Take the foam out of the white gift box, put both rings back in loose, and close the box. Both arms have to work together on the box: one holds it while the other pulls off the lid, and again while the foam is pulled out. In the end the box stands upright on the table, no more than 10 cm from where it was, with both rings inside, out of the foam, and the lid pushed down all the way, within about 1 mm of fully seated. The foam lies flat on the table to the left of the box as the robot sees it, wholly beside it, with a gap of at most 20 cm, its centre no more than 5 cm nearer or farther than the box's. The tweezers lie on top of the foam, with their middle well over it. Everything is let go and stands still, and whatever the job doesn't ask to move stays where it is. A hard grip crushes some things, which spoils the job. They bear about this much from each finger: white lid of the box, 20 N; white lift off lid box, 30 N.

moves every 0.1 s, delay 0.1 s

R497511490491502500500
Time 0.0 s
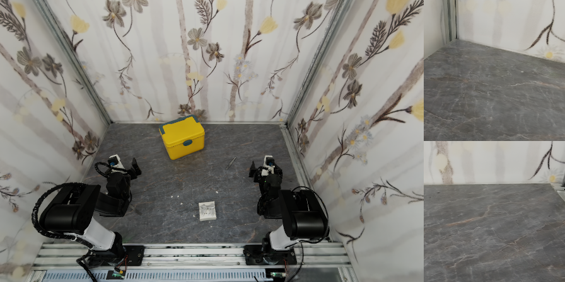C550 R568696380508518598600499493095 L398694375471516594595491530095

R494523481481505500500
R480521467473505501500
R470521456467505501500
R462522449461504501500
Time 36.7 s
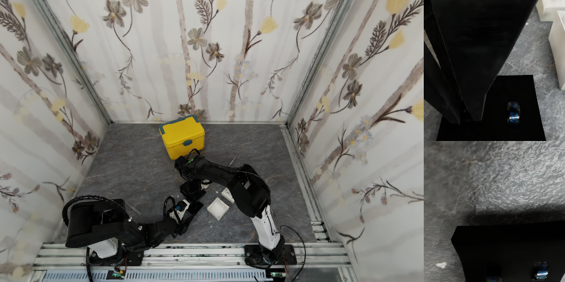C550 R481715332483595474576496435008 L478717326556546569577501436059

R522451502504502501500 L494509497498500504504
R529458499507499502500 L494509497498500504500
R545469491508497501500 L494509497498501504490
R557481485507495499500 L494509498499500505490
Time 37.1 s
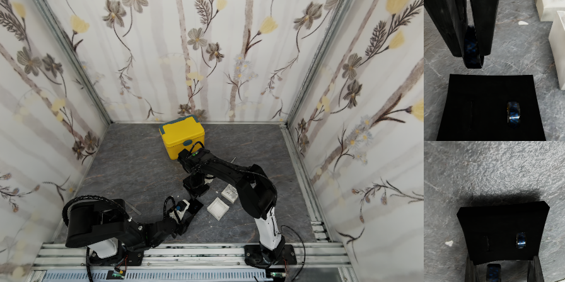C550 R487706334482596478575498434008 L478717326556546569577501436059

R558488483507495498500 L494509497499500504490
R552489486507494499500 L494509497498501504504
R540489489507495500500 L494509498498500504500
R534490491506496501500 L494509498498500504490
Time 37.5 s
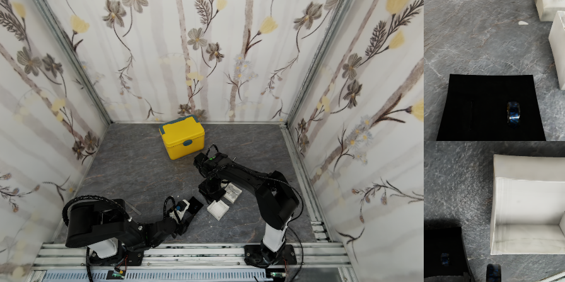C550 R504707328487597479577496436008 L478717326556546569577501436059

R524490493505497501500 L494509497498501504490
R518490494504498501500 L494509497498500504504
R510489497504499502500 L494509497498501504500
R507489497504500502500 L494509497499501504490
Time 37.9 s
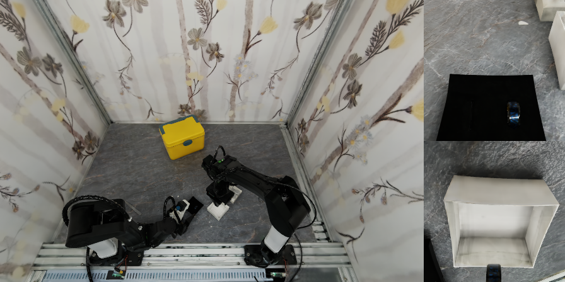C550 R511707327489597480578496438008 L478717326556546569577501436059

R505489498504500502500 L494509497499500504490
R504488498504500502500 L494509497498501504490
R503488499503500502500 L494509498498500505504
R503488498503500502500 L494509498498500505500
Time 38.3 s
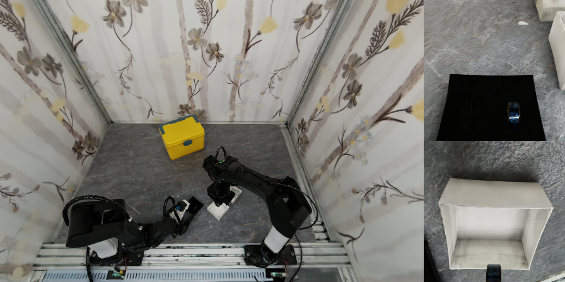C550 R512707327489598481578497438008 L478717326556546569577501436059

R503490498502500502500 L494509497498501505490
R503494498 L494509497499501504490
R503499497 L494509497499501504504
R503501497 L494509497499501504500
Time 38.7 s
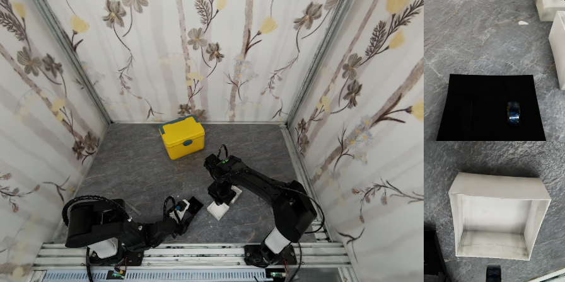C550 R512704327486598484578501437008 L478717326556546569577501436059

R502501498 L494509497498501505490
L494509497498501505490
L494509497498501505504
L494509497499501504500
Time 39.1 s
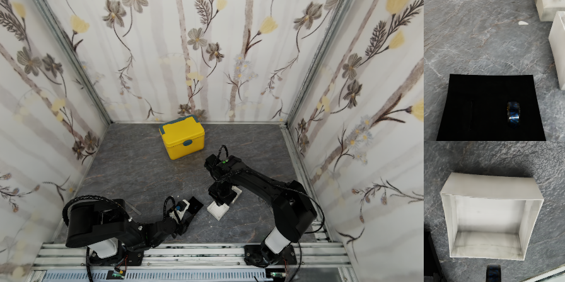C550 R512704326487598483578500438008 L478717326556546569577501436058

L494509497499501504490
R499510502502500502500 L494509497499501504490
R498519505504500503500 L494509497498501505490
R499530504504500503500 L494508497498501505504
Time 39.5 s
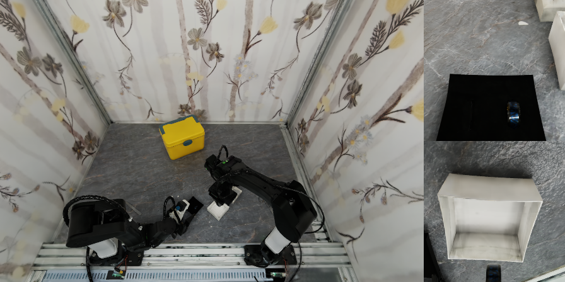C550 R514707325488598482578498438008 L478717326556546569577501436058

R497533506504500504500 L494509497498500505500
R496530507504500504500 L494509497499501505490
R495527507503500503500 L494509497499501504490
R495522505502500502500 L494509498499500504504
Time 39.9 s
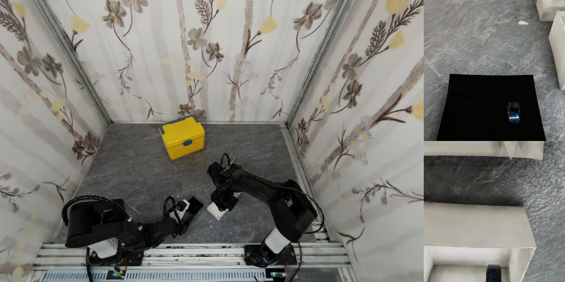C550 R515716324487598483578500437008 L478717326556546569577501437058

R497519503500500500500 L494508498499501504500
R497512502 L494508498499501504490
R496508503 L494509497499501505490
R496505503501500501514 L494508497499501505504
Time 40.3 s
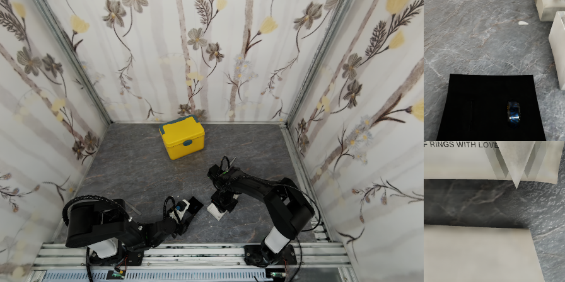C550 R515719324487598483578499437008 L478717326556546569577501436058

R497505502500500500509 L494509497499501505500
R497505501 L494509498499500505490
R498505501 L494509498499500504490
R498504501 L494509498499500504504
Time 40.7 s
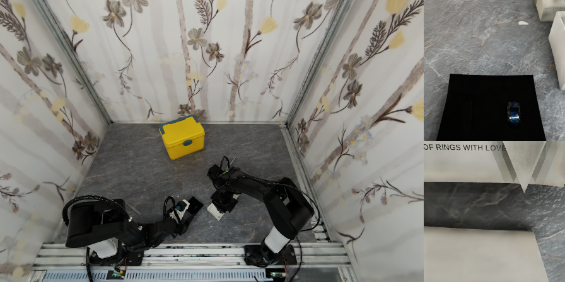C550 R515720325487598483578499437017 L478717326556546569577501437058

R498502502 L494509498499500505500
L494508498499500505490
R503491496498500499500 L494509498498500505490
R506480492496500497500 L493509499499500505504
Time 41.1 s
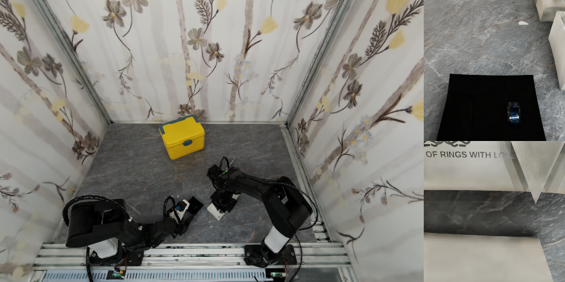C550 R515721325487598483578499437017 L478717326556546569577501437058

R505466493497500498500 L493509498499500505500
R500454497 L494509498499500505490
R489455502501501503506 L494509498499501505490
R481461504501502505506 L494509498499500505504
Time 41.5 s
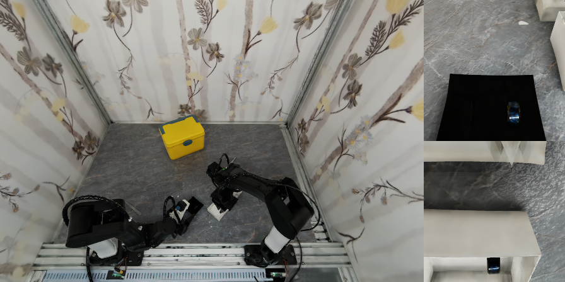C550 R515714325489598481578497437018 L478717326556546569577501437058

R466476504500503507500 L494509498499500505500
R453487504499502508500 L494508498499501504490
R446496504497502508500 L493509499499500505490
R444500506497502508500 L494509498499500505504
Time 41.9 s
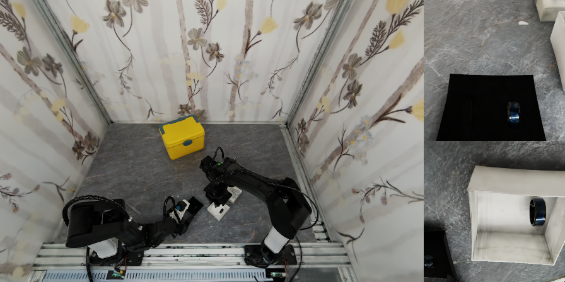C550 R503708327483597482578502437022 L478717326556546569577501437058

R449500508498502509500 L494509497499501505500
R453500508500501509500 L494509498499501505490
R465504506500501507500 L494509498499500505490
R475508505500500505500 L494508497499501505504
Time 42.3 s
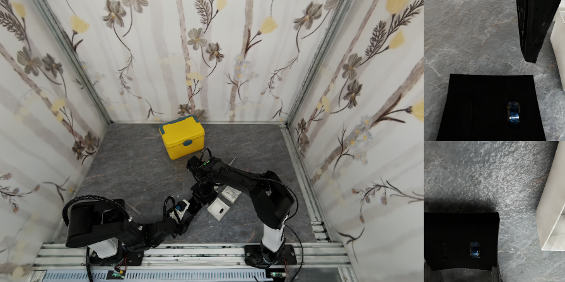C550 R490711329478596481578505437022 L478717326556546569577501437058

R486509502500501503500 L494509497499501505500
R492507501500501502500 L494509498499500505490
R494503499 L494508498499501505490
R496502497 L494509498499500505504
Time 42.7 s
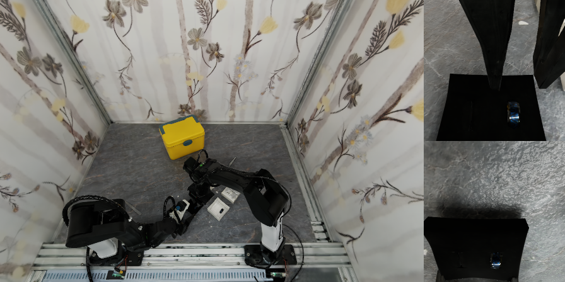C550 R487713330476595482577507437022 L478717326556546569577501437058

R497502496 L494509498499500505500
R497501497 L494508497499501505490
R498501497 L493508498499500505490
R498501496 L493509498499500505504
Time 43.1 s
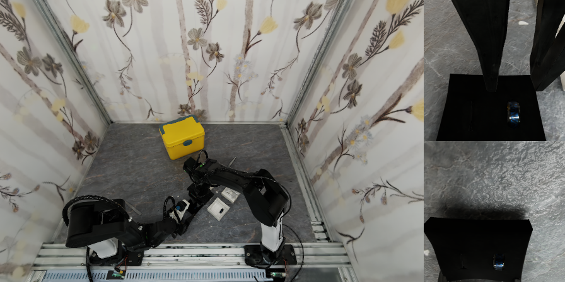C550 R487713330476595482577507437022 L478717326556546569577501437058

R498501497 L494508498499500505500
R499501497 L493509499499500505490
L493509499499500505490
L494508498499500505504
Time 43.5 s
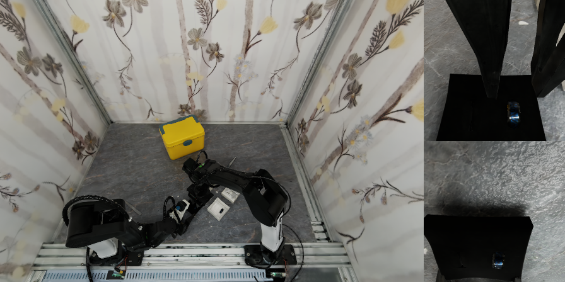C550 R487714329476595481577507437022 L478717326556546569577501437058

L494508497499501505500
L494509498499501505490
L493509498499500505490
L494508498499501505504
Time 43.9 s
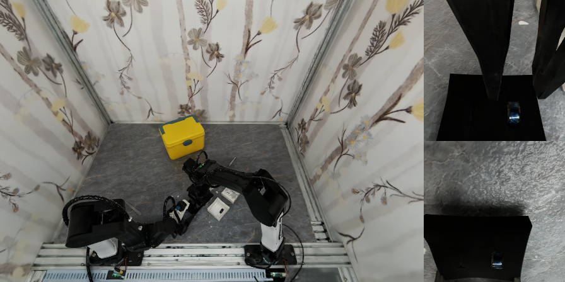C550 R487714329476595481577507437022 L478717326556546569577501437058

R498504498499501499500 L494508497499501505500
R495509496497503498500 L494508498499500505490
R495513495497503497500 L494509497499501505490
R496515496497502497500 L494508498499501505504
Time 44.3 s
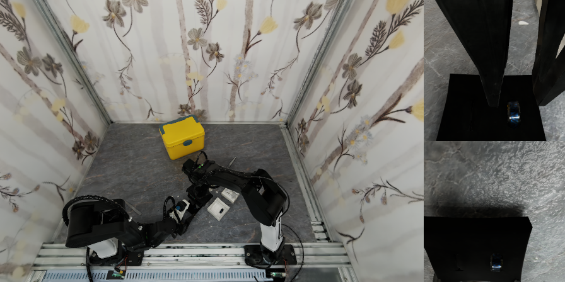C550 R486716328478595479576504435022 L478717326556546569577501437058

R498513499498501498500 L494508498499500505500
R499513501498501498500 L494509497499501505490
R500512500 L494509497499501505490
R501511500498500498500 L493509498499500505504
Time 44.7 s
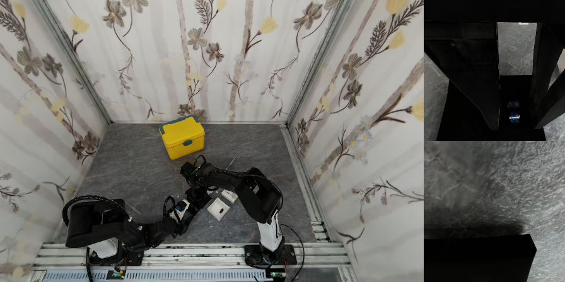C550 R485720327479595477576501435022 L478717326556546569577501437058

R501507500 L494508498499501505500
R501507500 L494508498499500505490
R500506500 L494508498499500505490
R501506500 L494509497499501505504
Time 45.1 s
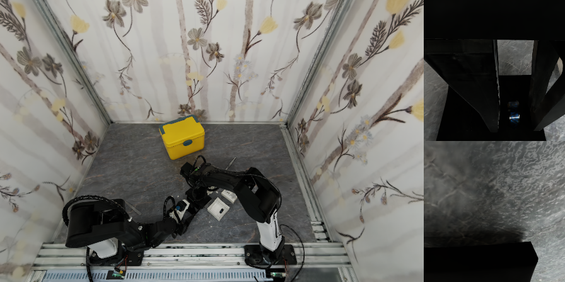C550 R485721327480595477576500435022 L478717326556546569577501437058

R501506500 L493509498499500505500
R500505500 L494508498499500505490
R500506500499500499495 L494508498499501505490
R501506500499500499495 L493508499499500505490
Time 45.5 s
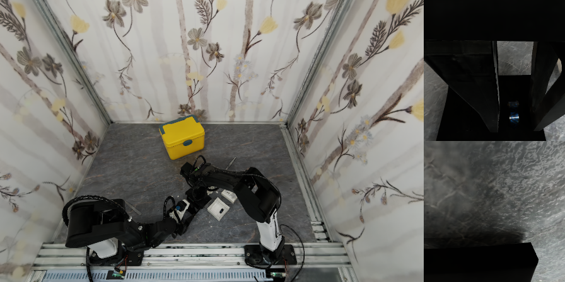C550 R485721327480595476576500435021 L478717326556546569577501437059

R501506500500500498492 L494508498499500505504
R501506501500500498492 L494508497499501505500
R502506501500500498493 L494508498499501505490
R502506501500500498495 L494508498499500505490
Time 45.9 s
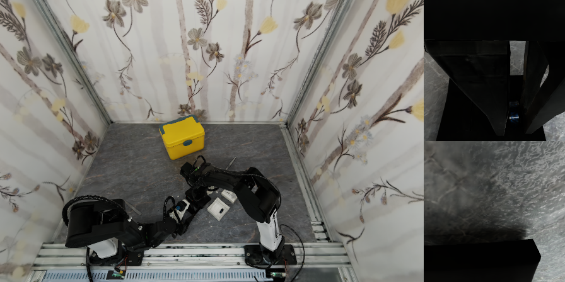C550 R485720327479595476576500435011 L478717326556546569577501437059

R502506501500500498495 L494509497499501505490
R502506501500500498495 L494509497499501505490
R501506501500500498495 L493508498499500505490
R501506502500500498495 L494508498499501504490
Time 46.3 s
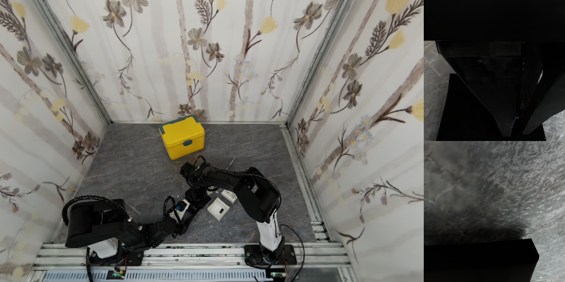C550 R485720327479595475576499435007 L478717326556546569577501437059

R503502501500501498495 L494508498499501505490
R504498500500501497506 L494508498499501505504
R504493499500501497500 L494508497499501505490
R504489499500502497500 L494508497499501505493
R505485499499502497500 L494508497499501505493
R506480498499502496500 L494509497499501505493
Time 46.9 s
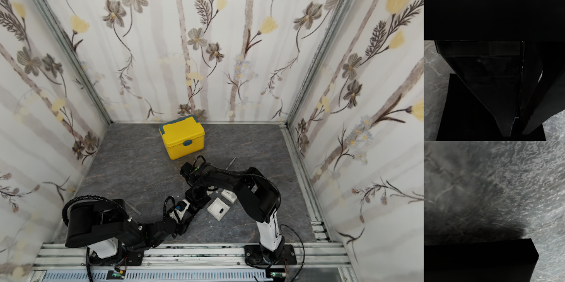C550 R485720327479595475576499434007 L478717326556546569577501437059

R508471498499503496500 L494509498499501505490
R510462499498504496500 L494508498499501505490
R512451502499505497500 L494508498499500505504
R513444504501505498500 L493508498499500505500
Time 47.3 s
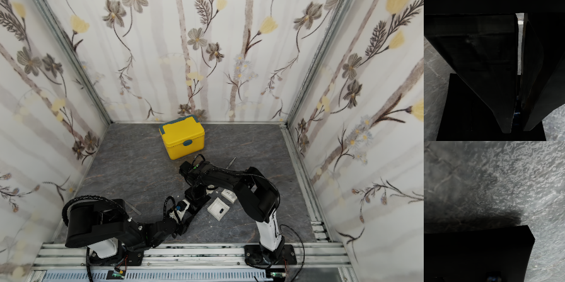C550 R485716326482595473575495434008 L478717326556546569577501436059

R518448507504503499500 L493509498499500505490
R522453510506502501500 L493509498499500505490
R535467510508500500500 L493508498499500505490
R545478509510498499500 L493508498499500505490
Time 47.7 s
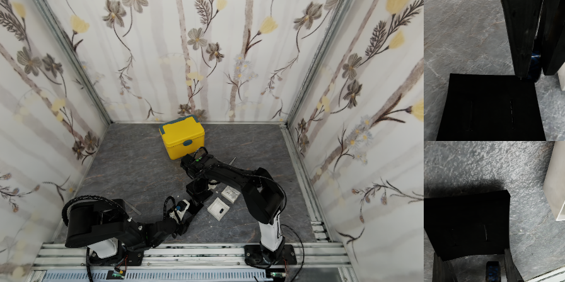C550 R489706329481595475572496431007 L478717326556546569577501436059

R551487505509497498500 L493508499499500505490
R550491502508497497500 L493509498499500505504
R541491503508497498500 L493508498499500504490
R535491503508497499500 L493508498499500504493
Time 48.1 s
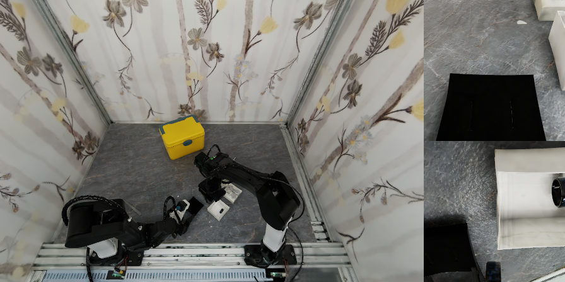C550 R504706329485597479572496431007 L478717326556546569577501436059

R526490503507498500500 L493508498499500504493
R519490504506499500500 L493508498499500505493
R511489504506499501500 L493509498499500505490
R508489504505499501500 L493508498499500505490
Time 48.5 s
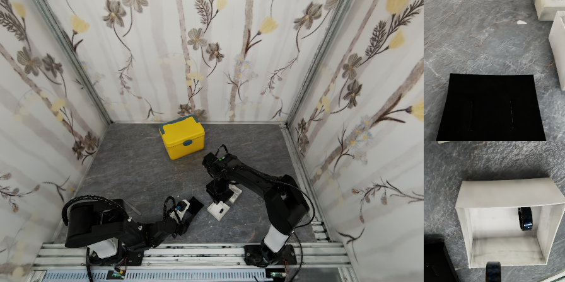C550 R510706329486597480572496431007 L478717326556546569577501436059

R506489503505499501500 L493508498499500505490
R505488504505499501500 L493508498499500505490
R505488504505499501500 L493508498499500504490
R505488504505499501500 L493508498499500504504
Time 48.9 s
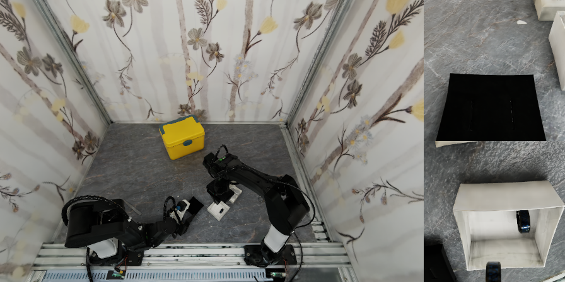C550 R510706329487597481573496431007 L478717326556546568577501436059

R505490503504499501500 L493508498499500504500
R504493501 L493508498499500504490
R502498500 L493508498499500504490
L493508498499500504490
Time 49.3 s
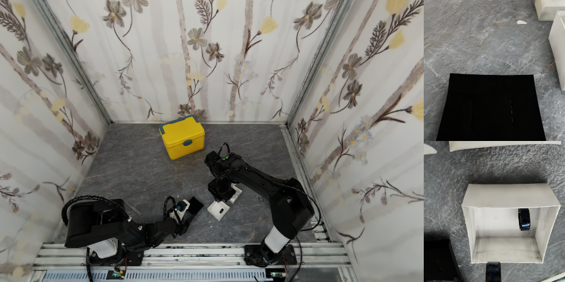C550 R511704330485598485573500432007 L478717326556546568577501436059

L493508498499500504490
L493508498499500504490
L493508498499500504490
L493508498499500504504
R494509503502501502500 L495504499500500502490
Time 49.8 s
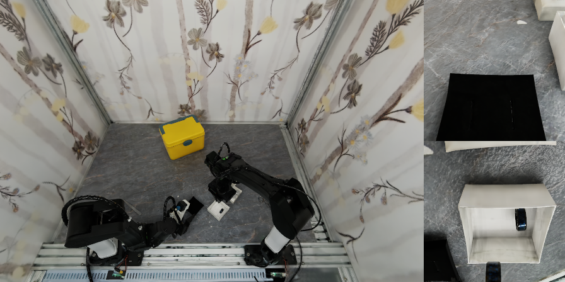C550 R512704330486598484573500432007 L478717326556546568577501436059

R489519505504501503500 L497499501501499500493
R490531504503501503500 L498498501502499499493
R492539502 L499496502502499498493
R494538500501500501500 L498496502
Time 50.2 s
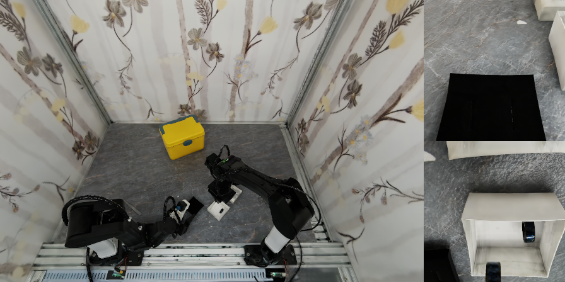C550 R511710330484598486573502432007 L478717326557546569577501436059

R495535499500500500500 L498496502
R496527498500500500500 L499496502501499499529
R498521497499501499500 L499496502501499499529
R498515497 L500493503502499497519
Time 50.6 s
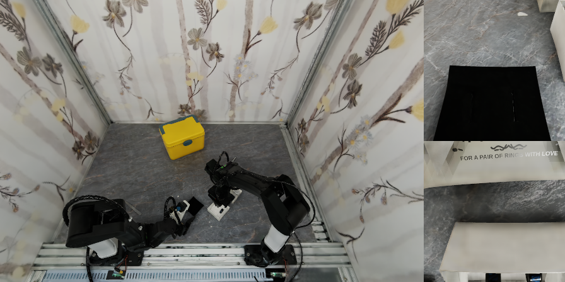C550 R511717329485598485573501432008 L477719326555548568577502436077

R498511498 L505490502503500495500
R498509497499501500514 L499488498501500500500
R498508497499500499508 L491489494500500505500
R503498492497500497500 L490478494499503505500
